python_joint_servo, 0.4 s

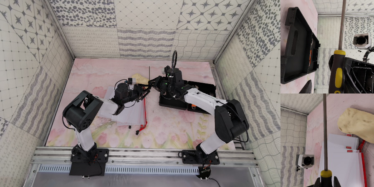R joints 29 92 59 2 -21 56, 380 -27 174, 52 70 -49, 1 -58 -82, 16. L joints -33 103 40 54 26 -84, 349 -13 156, 50 -86 -12, 5 -11 99, 43. Camera -154 46 889, 54 -1 -84, 1 -100 2
right.servo_j([0.506, 1.610, 1.032, 0.039, -0.369, 0.981])
right.gripper.move(0.016)
left.servo_j([-0.583, 1.790, 0.706, 0.943, 0.455, -1.470])
left.gripper.move(0.043)

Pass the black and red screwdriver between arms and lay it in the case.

right.servo_j([0.405, 1.543, 0.995, -0.089, -0.424, 0.884])
right.gripper.move(0.000)
left.servo_j([-0.497, 1.710, 0.601, 0.990, 0.542, -1.456])
left.gripper.move(0.044)
